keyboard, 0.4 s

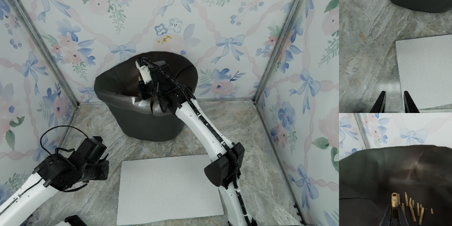R -133 492 599, -57 36 74, 79 2 61, 6. L -286 675 318, 3 89 46, 100 -1 -4, 25. Camera 876, -3 75 66, 100 4 0

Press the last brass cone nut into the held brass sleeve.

R> a11 f12 w15 i1 x6
